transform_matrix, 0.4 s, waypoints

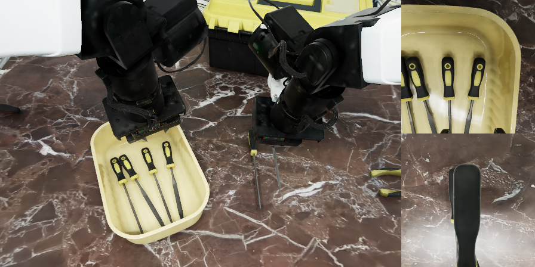R 303 -121 77, 26 10 -96, -1 -99 -10, 3. L 290 79 115, 26 1 -97, 41 -90 11, 35. Camera -9 -10 481, 63 3 -78, 3 -100 -1
right matrix: 0.967 -0.007 0.256 0.303 -0.032 -0.995 0.095 -0.121 0.254 -0.100 -0.962 0.077; gripper: 0.003
left matrix: 0.872 0.414 0.260 0.290 0.427 -0.904 0.007 0.079 0.237 0.105 -0.966 0.115; gripper: 0.035

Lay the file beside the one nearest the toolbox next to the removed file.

right matrix: 0.970 -0.013 0.245 0.306 -0.011 -1.000 -0.009 -0.133 0.245 0.006 -0.970 0.071; gripper: 0.000
left matrix: 0.861 0.461 0.214 0.282 0.445 -0.887 0.121 0.094 0.246 -0.009 -0.969 0.111; gripper: 0.036
